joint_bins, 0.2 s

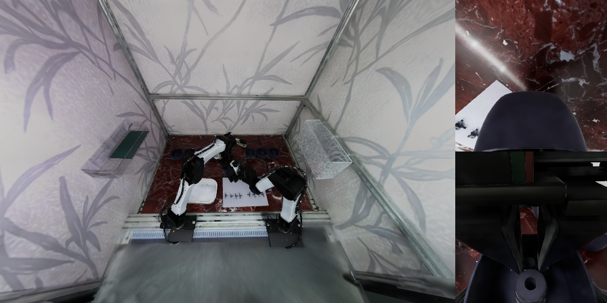R joints 40 109 34 56 -10 -3, 329 12 85, 61 73 -31, 77 -64 0, 84. L joints -34 130 116 -77 8 -88, 347 35 94, -9 -11 -99, 79 -61 0, 16. Camera -140 32 867, 63 0 -78, 3 -100 2

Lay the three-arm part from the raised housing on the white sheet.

128 128 128 128 128 128 212 128 129 129 127 128 128 12
